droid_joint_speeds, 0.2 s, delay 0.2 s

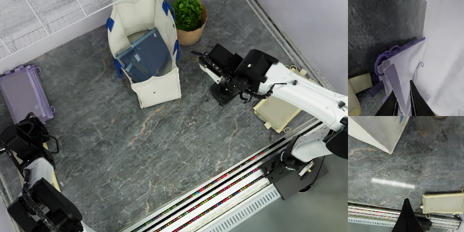R joints 24 88 79 -70 3 13, 287 -187 168, 18 3 -98, 17 -98 0, 0. L joints 12 126 72 21 14 -81, 564 380 41, 84 -8 -54, 54 -4 84, 20. Camera 102 87 1010, 22 -13 -97, -51 -86 0

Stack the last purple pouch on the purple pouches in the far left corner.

[0.00, 0.00, 0.00, 0.00, 0.00, 0.00, 1.00, 0.00, 0.01, 0.01, 0.01, 0.00, 0.00, 0.79]
